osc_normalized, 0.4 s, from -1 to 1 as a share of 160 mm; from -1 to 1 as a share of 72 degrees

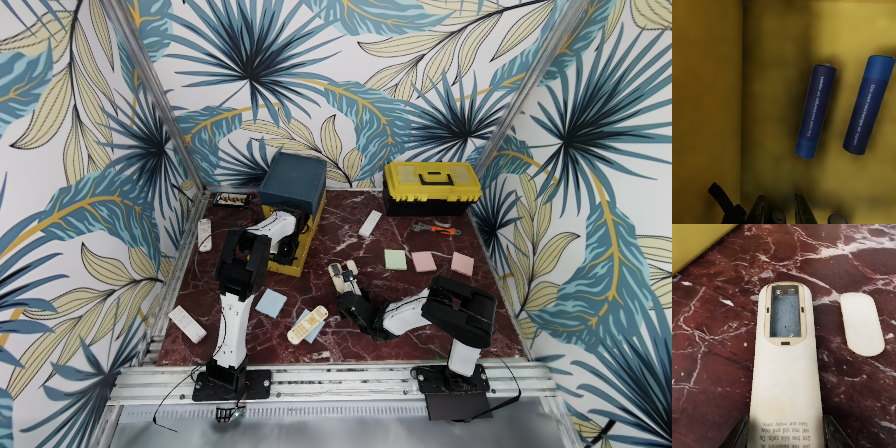R 262 -15 15, 75 25 -61, 33 -95 2, 43. L 372 202 19, -6 22 -97, 98 -17 -10, 17. Camera -113 76 901, 60 -6 -80, -3 -100 5

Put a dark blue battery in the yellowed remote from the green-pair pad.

[0.000, 0.000, 0.000, 0.000, 0.000, 0.000, 1.00, 0.037, -0.025, -0.005, -0.029, -0.038, 0.002, 0.63]
